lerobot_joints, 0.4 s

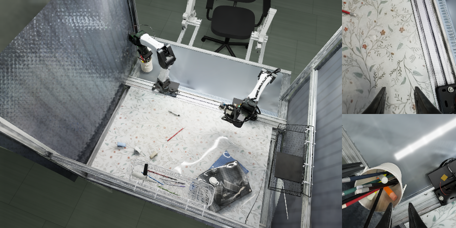R joints -117 79 71 -81 15 93, -136 -485 165, -22 12 -97, 50 87 -1, 24. L joints -16 63 47 -69 34 83, 136 168 125, -10 -56 -82, -98 17 0, 38. Camera 866 33 1448, -43 -14 -89, -32 95 0
{"right_j1.pos": -117.4, "right_j2.pos": 79.2, "right_j3.pos": 70.9, "right_j4.pos": -81.3, "right_j5.pos": 14.8, "right_j6.pos": 93.5, "right_grip.pos": 26, "left_j1.pos": -15.8, "left_j2.pos": 63.1, "left_j3.pos": 46.5, "left_j4.pos": -68.6, "left_j5.pos": 33.8, "left_j6.pos": 82.5, "left_grip.pos": 41}

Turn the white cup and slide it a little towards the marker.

{"right_j1.pos": -117.4, "right_j2.pos": 79.6, "right_j3.pos": 70.3, "right_j4.pos": -80.8, "right_j5.pos": 14.8, "right_j6.pos": 93.5, "right_grip.pos": 26, "left_j1.pos": -15.8, "left_j2.pos": 63.1, "left_j3.pos": 46.5, "left_j4.pos": -68.6, "left_j5.pos": 33.8, "left_j6.pos": 82.5, "left_grip.pos": 41}
